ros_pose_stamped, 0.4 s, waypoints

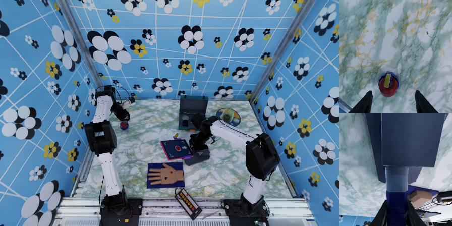R 267 -61 84, -14 31 -94, -92 -39 1, 25. L 487 354 120, 25 -24 -94, -75 -66 -3, 60. Camera -119 67 883, 64 0 -77, 1 -100 0
right_pose: {position: {x: 0.2665, y: -0.0606, z: 0.0842}, orientation: {x: -0.820, y: 0.547, z: 0.147, w: 0.090}}
right_gripper: {position: 0.0249}
left_pose: {position: {x: 0.4874, y: 0.3544, z: 0.1196}, orientation: {x: 0.895, y: -0.409, z: 0.167, w: 0.059}}
left_gripper: {position: 0.0595}

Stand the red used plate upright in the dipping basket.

right_pose: {position: {x: 0.2666, y: -0.0605, z: 0.0841}, orientation: {x: -0.820, y: 0.546, z: 0.146, w: 0.090}}
right_gripper: {position: 0.0000}
left_pose: {position: {x: 0.4784, y: 0.3807, z: 0.1077}, orientation: {x: 0.891, y: -0.427, z: 0.138, w: 0.075}}
left_gripper: {position: 0.0606}
